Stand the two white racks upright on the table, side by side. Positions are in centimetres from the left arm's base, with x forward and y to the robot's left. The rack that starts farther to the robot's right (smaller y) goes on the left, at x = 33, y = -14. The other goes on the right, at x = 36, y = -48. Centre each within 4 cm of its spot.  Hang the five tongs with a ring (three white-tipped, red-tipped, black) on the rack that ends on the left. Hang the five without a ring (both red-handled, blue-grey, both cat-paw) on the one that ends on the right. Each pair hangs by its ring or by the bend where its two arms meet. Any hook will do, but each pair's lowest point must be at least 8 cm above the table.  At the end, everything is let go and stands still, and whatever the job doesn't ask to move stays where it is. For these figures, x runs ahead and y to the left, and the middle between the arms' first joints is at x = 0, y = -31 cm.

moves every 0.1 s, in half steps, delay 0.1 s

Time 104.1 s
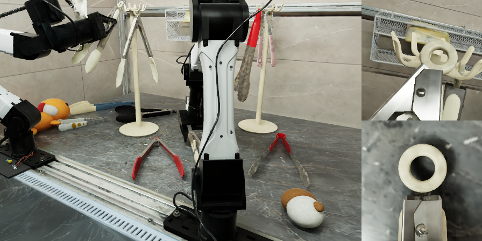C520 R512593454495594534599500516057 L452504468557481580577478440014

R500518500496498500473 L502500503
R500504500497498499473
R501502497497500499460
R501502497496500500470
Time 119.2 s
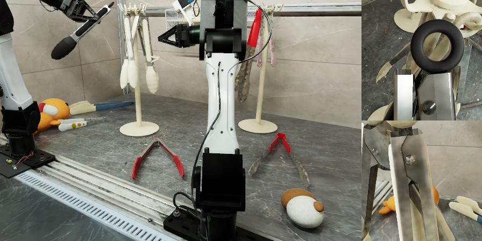C520 R488519481404514523525510596050 L438503481589545500512476404035

R550588474462512477500 L501456502526500489490
R547594469457522461508 L501456502526500489490
R543598464456532447508 L502456499524500490490
R535584462460544443510 L501458497523502491490
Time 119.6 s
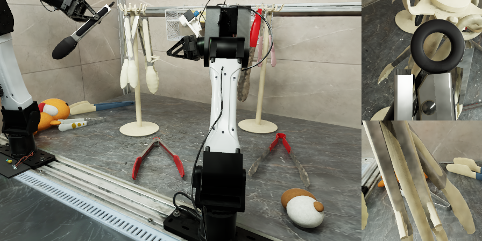C520 R494535479409533526535524591058 L438502482589545502512479403035

R530548460471554442506 L500464493518502491490
R521520459482564445509 L501478494512502493490
R506516461486568447506 L502492499504502495490
R492538453484572451508
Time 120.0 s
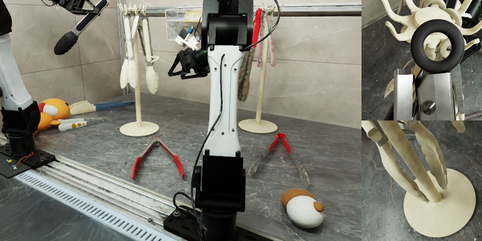C520 R496546468430562536562527574069 L439497481591541505511487401035

R489556448480574453505 L499506506
R494570440482576459508 L499508506
R501566441490576464506 L499508506
R507558444497574469509 L500508504
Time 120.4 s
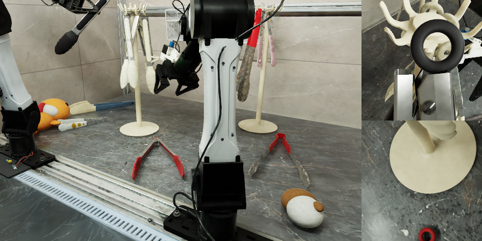C520 R489560454458581540585520550079 L439497481591540505511487401035

R508546453502572473506 L500508504
R502536466507564477508 L501506502
R499530475508556479506 L500504500
R498528485512546481500
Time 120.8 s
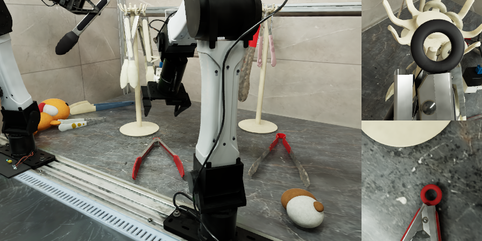C520 R485571443481588543596508527090 L439497482591540504510487401035

R498530489512538485500
R502532496513528490500
R504532500510522494500
R508530502509514495500
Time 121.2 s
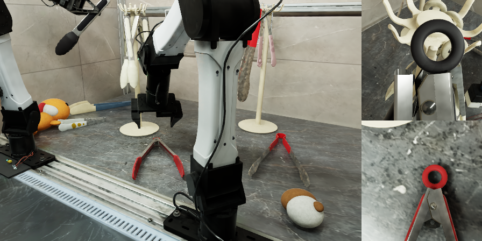C520 R483577440491589546599502516090 L439497482591540504510486401035

R509528499505510497500
R510516501505508497500
R508506502505506497500
R508500505508506497500
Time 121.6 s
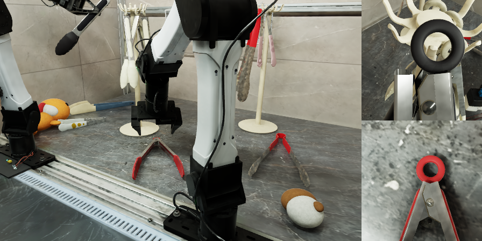C520 R483581439493589545599501514090 L439497482591541504510486402035

R507500503505506497500
R507500503505506497500
R507500503505506497500
R506500501505504497500
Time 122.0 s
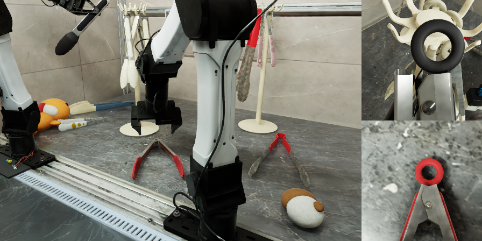C520 R484581440494588547599501513090 L439497481591541504510486402035

R506498501
R503496501
R501494502
R500494500
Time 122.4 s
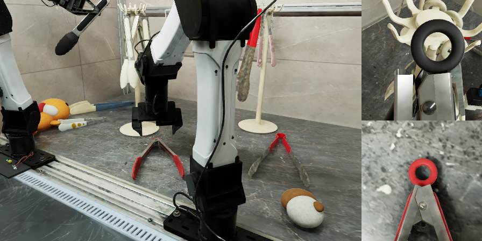C520 R484581440496588548599499511090 L439497481591541504510486402035

R500496500
R500494500
R497508502 L508502505503498501490
R496520505 L512504509
R497534507 L520508509
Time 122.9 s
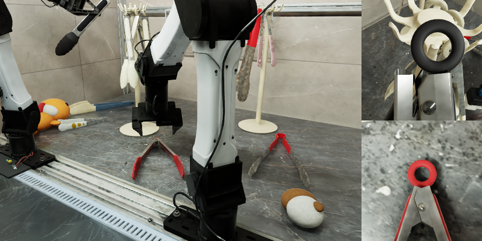C520 R484582440495587548599499511090 L439499482591541503510485402035

R496544509 L523508507507496500490
R498552508 L523508502507496500490
R497552507 L521504503509494499490
R497546507 L515498505509494499490
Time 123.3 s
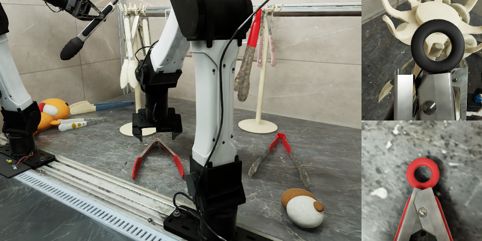C520 R484588440495587548599499511090 L443502481591541502509483402035

R498540508 L509498506509496499490
R497536507 L505496509509496499490
R499534506 L506498506507496500490
R499530503 L507500503507496500490
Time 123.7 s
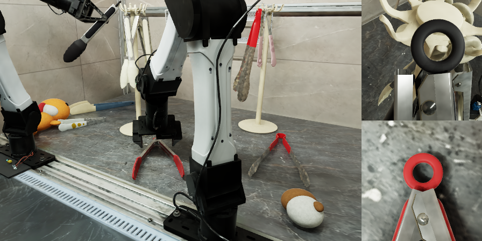C520 R484592441495587549599499511090 L445504482591541502510483402035

R501528502 L504498502510496501490
R501522502 L503496501509496499490
R500520500 L503496501507498500490
R502516499 L501494502507498500490
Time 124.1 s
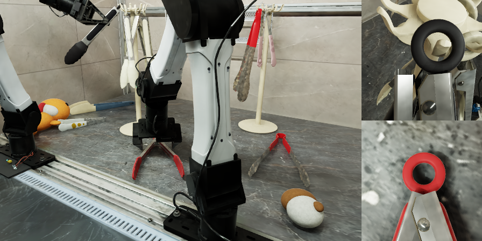C520 R484593441495587550599500511090 L445505481591541502510483402035

R502518499 L501492502507498500490
R502518496 L499492503507496500490
R502518496 L499492503507496500490
R502510496494500499460 L499492503507498500490
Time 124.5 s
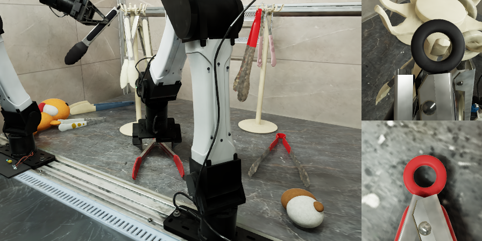C520 R484594441495587550599499511090 L445505481591541502510483402035

R502500496496500500460 L501492502509498499490
R502500496496500500460 L501492502507498500490
R504500495494500499460 L500492500507498500490
R504502495494500499460 L499496503
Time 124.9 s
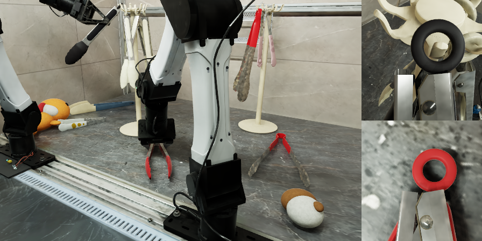C520 R483594442494587550599500511037 L445504481591541504511486402035

R504500495494500499464
R504502495494500499465
R504502495494500499465
R504500495
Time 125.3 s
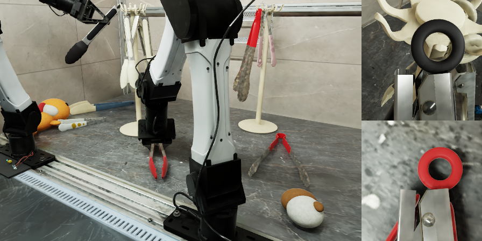C520 R483594441494587550599500511037 L445504482591541505511487402035

R501502494
R500502496
hold
hold
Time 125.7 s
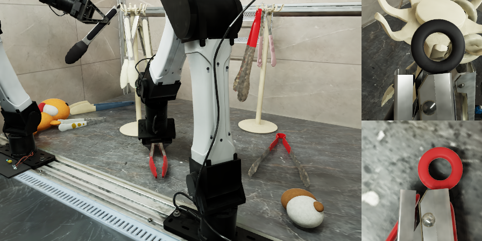C520 R484594441495587548599499511037 L445504482591541505511487402035

hold
R505486492496500498490 L501500502
R506470487492500495490 L504502502
R507440489493500497490 L504506502
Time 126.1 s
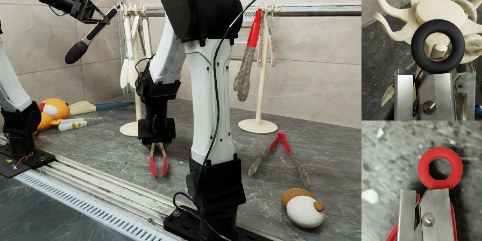C520 R484594440496589546599499511037 L445504482591541505511487402035

R505412492 L507508503
R501368506511502503490 L507510500503500498490
R497338521523504507490 L509510499504502495490
R497310530545510512490 L513508502509512485490
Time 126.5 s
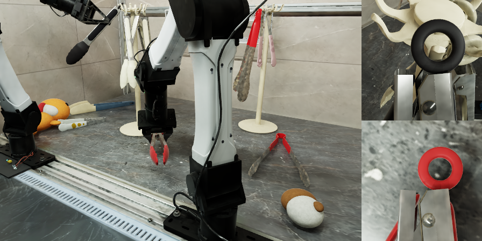C520 R484581439496590543599498512037 L446505482591540504511487401035

R503300531563514518490 L518504503515522474490
R502300522576516516490 L522504505517530466490
R490298518585514516490 L524502504519534462490
R468302517585510508490 L521508508514532465490
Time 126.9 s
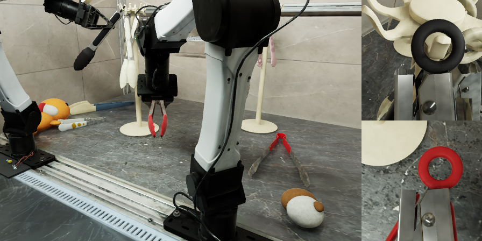C520 R484554440493574567600502508037 L449508483595530497500490400035

R457310517581508502490 L520516509509530469490
R448310525577510502490 L512510504507522477490
R446296534579512505490 L506506499505514485490
R448288534577516511490 L502502496504508491536
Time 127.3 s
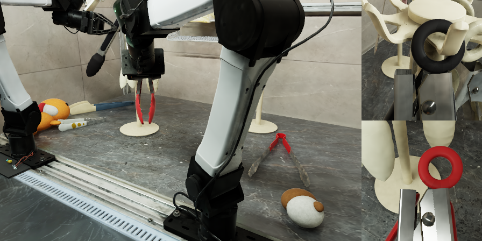C520 R473531441493549587599496510037 L452510485597520488489495401038

R452298529573518511490 L501502494501506494536
R455320518564518512490 L500504493500506496529
R460332511560518513490 L500506496
R465354524552516515490 L500508496
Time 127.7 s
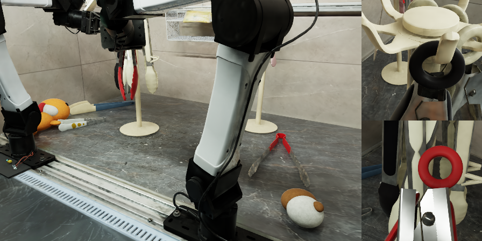C520 R464515444495530595599493507037 L452509484597518487487497401069

R472370538545516519490 L499510498
R486402553533514519490 L494514499
R495428557526510519490 L487516498498502504500
R507442552522508517490 L479516501500502504500
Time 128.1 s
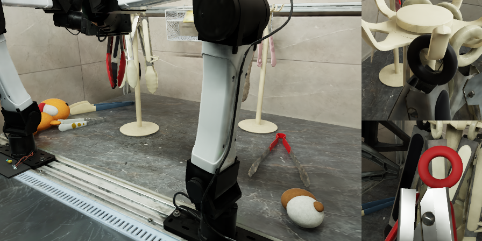C520 R458508450499521598600492503037 L452510484597517485486497401069

R513446548520508518490 L476512503504502502500
R509442537520506518490 L471500506510502501500
R505438527520504518490 L467492504514502500500
R505434516520502518490 L461492513519500500500
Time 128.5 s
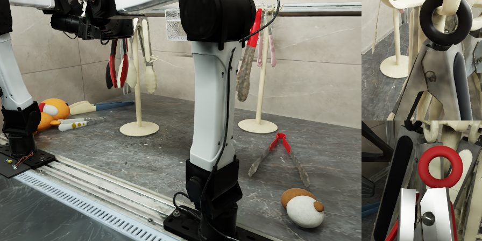C520 R459510457502522598600491500037 L447513488597520486486501401069

R506432510522502517490 L458496516520500502500
R506432506522502517490 L450508529523498507500
R505432504523502519490 L444518539529496513500
R505434504520502518490 L429554553524492535500
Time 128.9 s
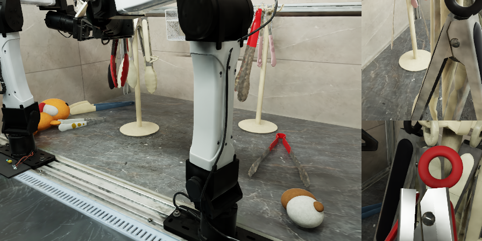C520 R459510458502521598600491500037 L440514495597522492489512401069

R505434504520502518490 L420588561516488556500
R504440502519502516490 L428602543494482570500
R504448502517502516490 L435606521475476577500
R504462500512502511490 L443598503466466575496
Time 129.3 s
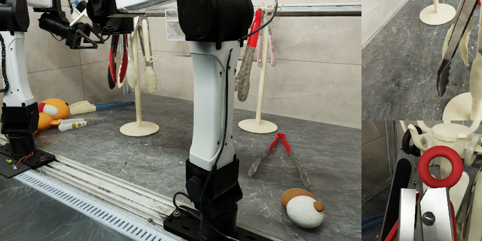C520 R459505459501516599600495499037 L430526503589546500493513401069

R505472497510502508490 L442594498462458575500
R505482497506502506490 L442598498466450575495
R505488497 L443600503474446575500
R505494497 L443612507477444573500
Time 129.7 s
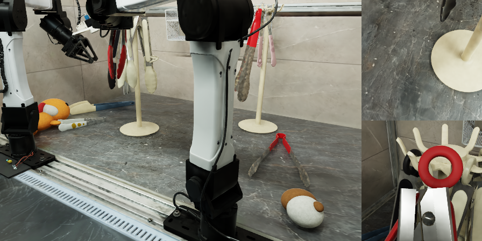C520 R459502459501512599600499499037 L423542502568573503509496401064

R504496495 L440616514480444571500
R505498497 L442606517483446567500
L446594515483448564500
L456574509486454561500
